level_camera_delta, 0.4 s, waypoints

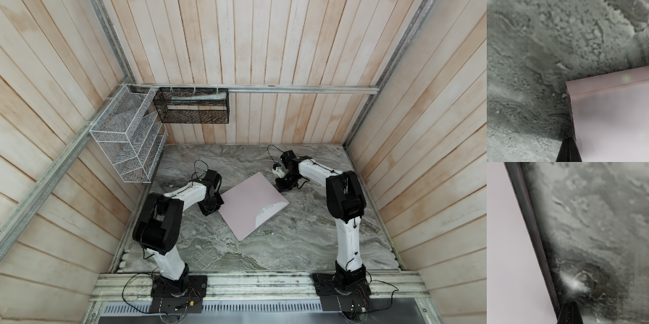R 190 862 538, -25 97 5, 90 21 39, 0. L -127 858 432, 12 98 13, 86 -17 48, 0. Camera 876, 0 76 65, 100 -1 0

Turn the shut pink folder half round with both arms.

R497496486495499500500 L507495512505501497500
